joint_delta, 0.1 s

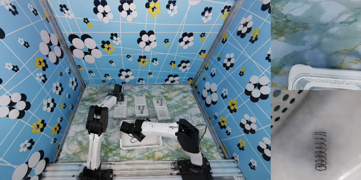R joints 64 117 87 -57 20 112, 227 25 63, 33 -11 -94, -72 -67 -18, 29. L joints -17 133 102 -21 -8 -12, 569 164 53, 61 -3 -79, -4 -100 1, 23. Camera -74 84 878, 66 -7 -75, -10 -99 1

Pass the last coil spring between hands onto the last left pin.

R478520457569498472499 L500482496501499500502
